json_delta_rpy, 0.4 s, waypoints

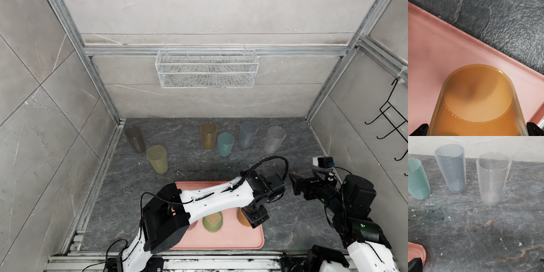R 272 -301 197, 88 19 -43, 19 -98 -5, 92. L 174 -105 96, 5 -13 -99, -88 -47 1, 76. Camera -46 64 800, 64 0 -77, 0 -100 0

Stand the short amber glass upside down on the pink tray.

{"right": {"position": {"x": 0.0, "y": -4.0, "z": -4.0}, "rotation": {"roll": -1.9, "pitch": 0.2, "yaw": 0.8}}, "left": {"position": {"x": -9.9, "y": 16.0, "z": -18.0}, "rotation": {"roll": 7.1, "pitch": 2.8, "yaw": -0.1}, "grip": 0.37}}
